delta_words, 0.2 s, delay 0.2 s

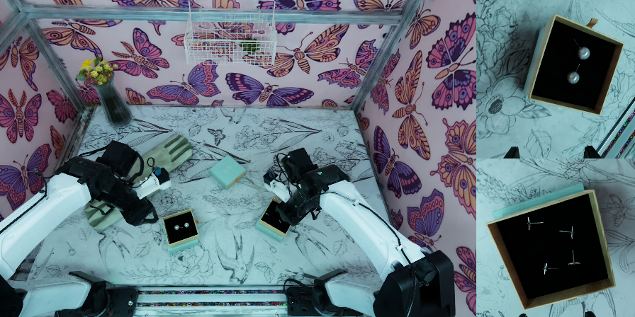R 162 725 307, -11 99 12, 73 0 68, 36. L -222 709 294, 37 93 1, 62 -24 -75, 44. Camera 851, 2 83 56, 100 -3 0

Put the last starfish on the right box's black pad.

R left 1 up 5 near 12 tipaway 3 cw 16 tipleft 2 open 9 L right 0 tipaway 0 open 1
